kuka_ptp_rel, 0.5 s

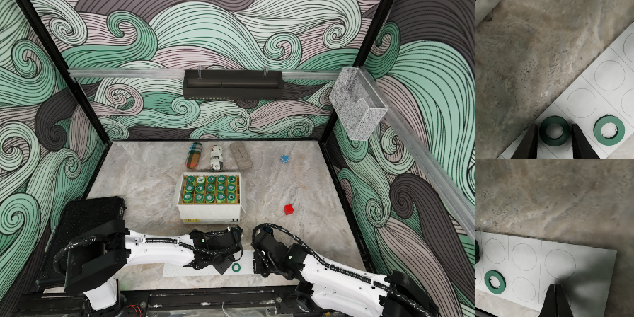R joints 51 53 17 -31 1 49, 118 -161 17, 25 30 -92, 8 -95 -29, 0. L joints -71 104 56 -23 -9 -25, 143 -39 18, 26 -26 -93, -71 -71 0, 30. Camera -117 -58 865, 65 -4 -76, -3 -100 2

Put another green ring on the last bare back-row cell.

R: PTP_REL {A1 0.48, A2 0.39, A3 0.17, A4 -0.02, A5 0.37, A6 0.67}
L: PTP_REL {A1 1.79, A2 -8.79, A3 -3.27, A4 -1.99, A5 2.76, A6 0.24}
L: GRIP(28.4)
